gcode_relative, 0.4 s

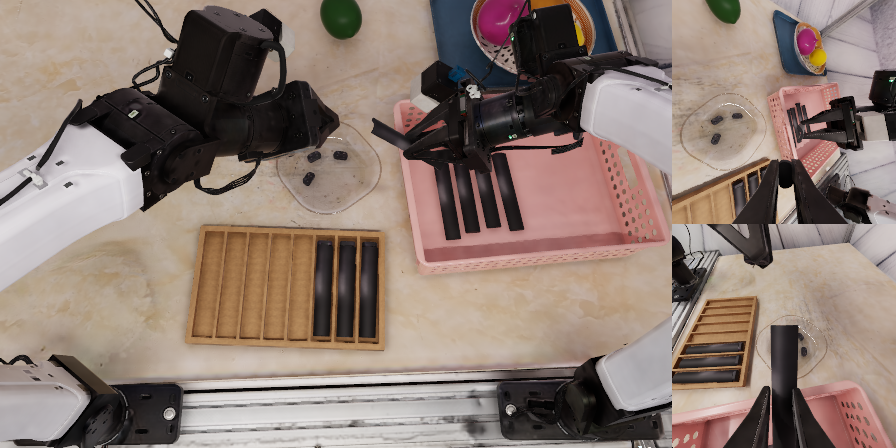R 329 -98 130, 4 83 -56, 100 -8 -5, 20. L 317 21 196, 42 -63 -65, -14 -75 65, 10. Camera -5 16 710, 36 -2 -93, -1 -100 1

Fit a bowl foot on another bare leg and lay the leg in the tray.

T1 G91 G1 X1.1 Y-1.0 Z0.1 A-0.3 B-0.1 C-0.6 S0.0
T2 G91 G1 X-1.6 Y-25.6 Z-12.9 A-1.3 B1.3 C3.3 S0.0
